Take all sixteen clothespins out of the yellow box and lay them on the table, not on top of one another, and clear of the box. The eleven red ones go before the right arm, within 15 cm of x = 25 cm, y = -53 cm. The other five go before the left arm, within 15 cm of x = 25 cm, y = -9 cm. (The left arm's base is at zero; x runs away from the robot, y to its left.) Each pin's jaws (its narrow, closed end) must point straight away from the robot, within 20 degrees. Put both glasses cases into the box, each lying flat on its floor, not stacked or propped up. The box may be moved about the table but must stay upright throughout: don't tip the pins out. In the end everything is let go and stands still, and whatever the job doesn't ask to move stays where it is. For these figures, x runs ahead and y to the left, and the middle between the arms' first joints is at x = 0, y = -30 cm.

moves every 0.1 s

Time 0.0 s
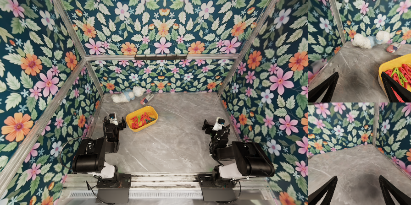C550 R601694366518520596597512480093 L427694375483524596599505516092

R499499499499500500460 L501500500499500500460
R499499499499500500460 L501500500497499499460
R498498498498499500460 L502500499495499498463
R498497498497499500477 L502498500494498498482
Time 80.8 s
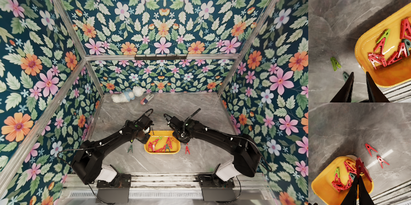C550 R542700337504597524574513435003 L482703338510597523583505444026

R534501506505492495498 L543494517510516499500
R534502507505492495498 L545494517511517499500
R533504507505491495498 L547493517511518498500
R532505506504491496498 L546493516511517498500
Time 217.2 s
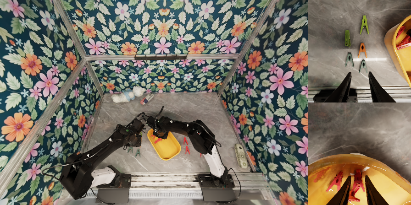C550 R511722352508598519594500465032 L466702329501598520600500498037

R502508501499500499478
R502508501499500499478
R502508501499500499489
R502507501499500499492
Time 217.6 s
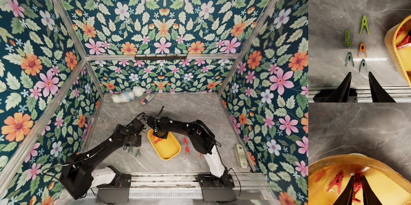C550 R511722352507598519594500465019 L466702329501598520600500498037

R501501500500500500492
R501495500501499501492
R500479500503499504490
R500463500505499507490
R500448500508499510490
R498434502510499513490
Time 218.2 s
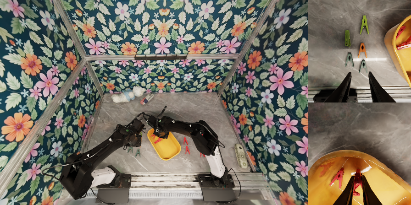C550 R511717352504597522594504465019 L466702329501598520600500498037

R497439503510500513490
R498452502508500510490
R500473500504500506490
R502484499502500503490
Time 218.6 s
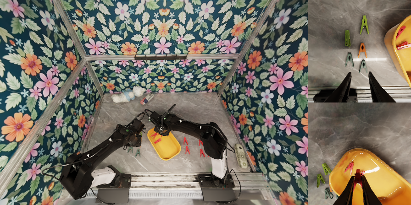C550 R510706353496596529593514466019 L466702329501598520600500498037

R502487499
R501486499502499502490
R501486499502499503490
R501486499502500503490
R501486499502500503490
R499488500
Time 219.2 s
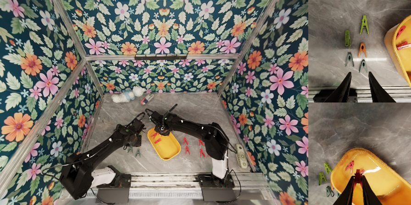C550 R511704353495595530593516466019 L466702329501598520600500498037

R500494500
hold
R500502499
R500502499
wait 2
R504494500499499499490 L494500500
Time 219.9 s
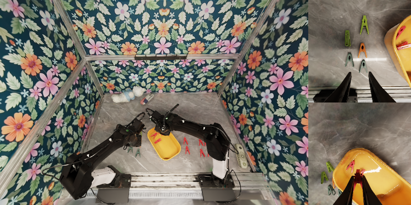C550 R511702353493595531593517466019 L466702329501598520600500498037

R508487501 L488500500
R522484503499496498490 L483500499
R533480507500494498490 L481503497
R529484506501495499490 L487506493497503501500
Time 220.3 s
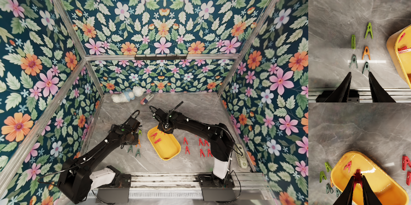C550 R516699354494595530593516468019 L462700332501597524600499501037

R532493504500494497490 L493509491495503501500
R533502503499492496490 L499509490495504501500
R533505503499492496490 L499509490495503501500
R537502507500492497490 L499509491496502500500
